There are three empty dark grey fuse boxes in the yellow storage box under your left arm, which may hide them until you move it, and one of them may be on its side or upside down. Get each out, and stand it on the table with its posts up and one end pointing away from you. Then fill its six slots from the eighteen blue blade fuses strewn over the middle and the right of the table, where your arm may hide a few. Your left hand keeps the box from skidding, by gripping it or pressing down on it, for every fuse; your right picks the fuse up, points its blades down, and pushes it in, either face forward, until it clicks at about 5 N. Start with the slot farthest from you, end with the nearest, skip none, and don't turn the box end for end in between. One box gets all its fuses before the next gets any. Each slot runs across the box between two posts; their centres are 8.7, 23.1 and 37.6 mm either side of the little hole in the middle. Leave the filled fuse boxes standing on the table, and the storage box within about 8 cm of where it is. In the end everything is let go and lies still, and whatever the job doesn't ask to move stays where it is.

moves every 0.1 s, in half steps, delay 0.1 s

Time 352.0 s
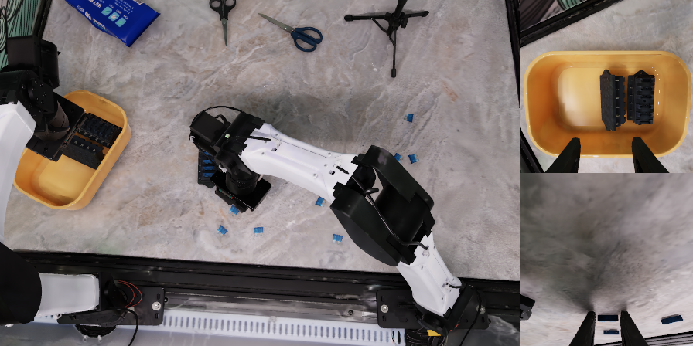C572 R486710303487596477582498443019 L404679328470594515545500589046

R504486502508496497491 L518532564491502471505
R504484502508496497491 L518528559491502471500
R515468507520492494491 L520534556491502469500
R525450510529488491490 L524534556488502465500
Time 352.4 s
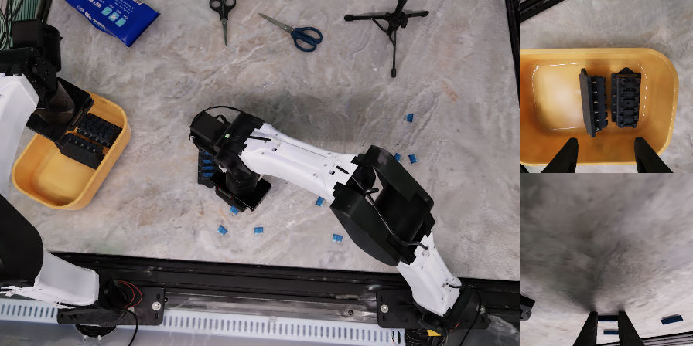C572 R486710303487596477582498443017 L406684337481597512546498589050

R527446511531488491490 L521530550491502469500
R542428516539484490490 L517538532491502475500
R554418521545482490490 L513540513492500479500
R548428517537484492490 L509528507494500484500
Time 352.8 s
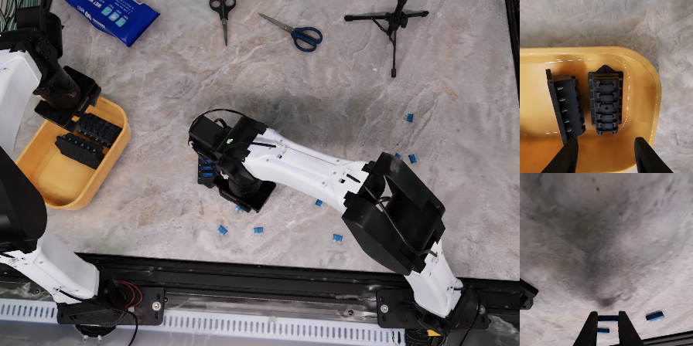C572 R490706304493599489585500447017 L409689345493599508547496588050

R555430523537482492490 L503532508497500488500
R563436526539482492490 L501534508499500492500
R565442524537482490490 L499536506
R567436532541482492490 L498538500
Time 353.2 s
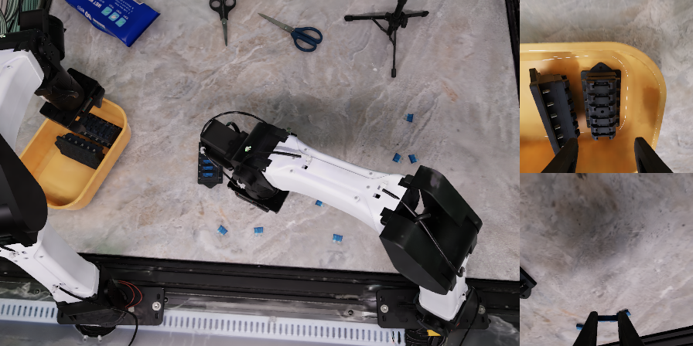C572 R500699305500600503588502453017 L410693346497600507547495588050

R568436537544482494490 L498532500
R574440537544482494490 L498526500
R579440542544482494490 L498520500
R579442548546482493490 L498518498
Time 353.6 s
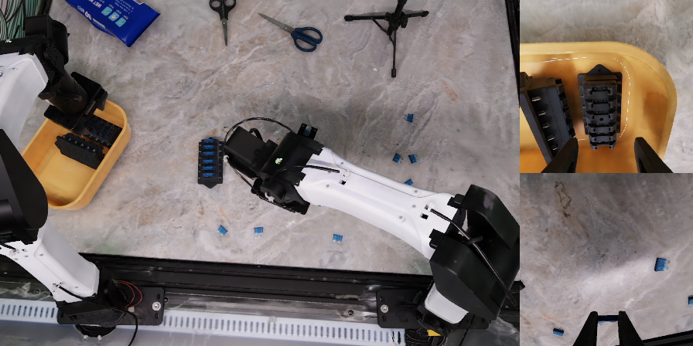C572 R511694306504598518592504461017 L410696346498600507547495588050

R581444548546482493490 L498514498
R581446548546482493490 L498514496
R581446548546480493490 L498512496
R579446548548480493490 L500506496
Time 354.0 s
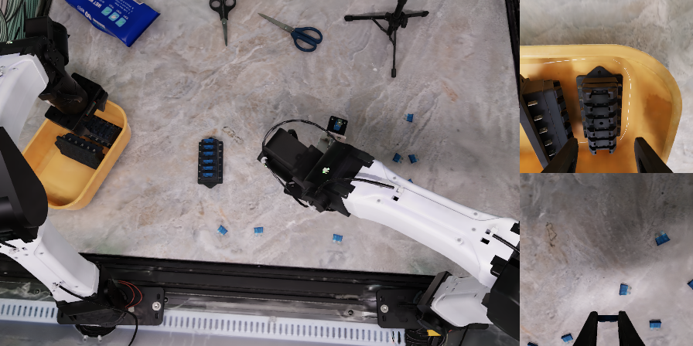C572 R525689310506594534595505468017 L410698346499600506547495588050

R579448548547480491490
R577448551549480491490
R569450549547482491490
R567450550549480489490
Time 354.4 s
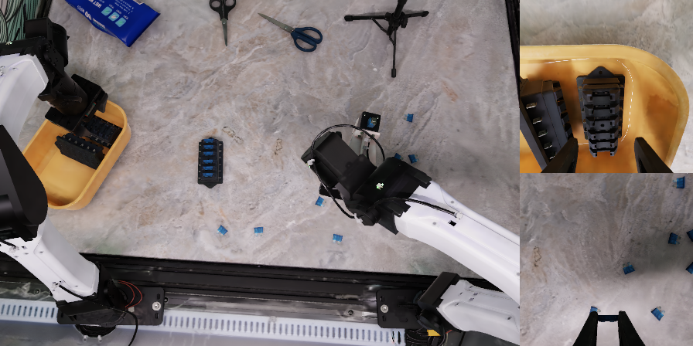C572 R540687313507587549597506476017 L410698346500600506547495588050

R561450548551480489490
R553452547547482491490
R543452544547482491490
R530452543546482493490
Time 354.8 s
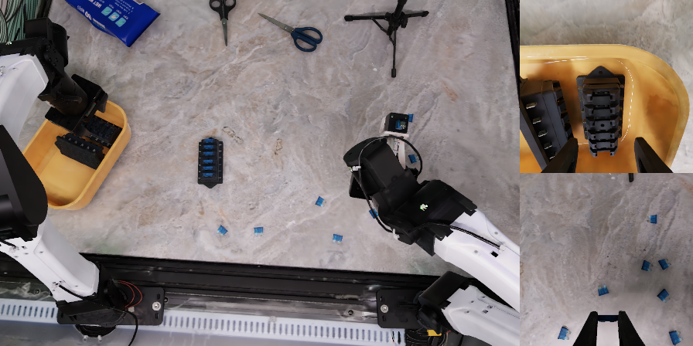C572 R551685317506577563599504485017 L410698346500600506547495588050

R524454540544484494490
R518452538540486494490
R510452535534488497490
R505454532534488499490
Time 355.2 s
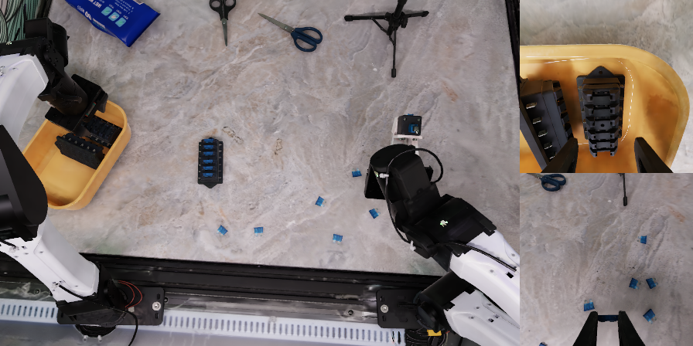C572 R557685320505569572600501491017 L410698346500600506547495588050

R505456528536488498490
R505458528538488498490
R503456528538488500490
R499452528536488500490
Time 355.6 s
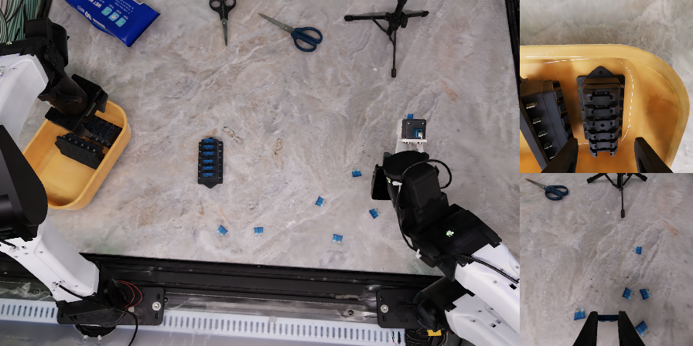C572 R560685321505562578600498496017 L410698346500600506547495588050

R497450526536488502490
R492450525530490503490
R490452521527494505490
R488452521523496506490
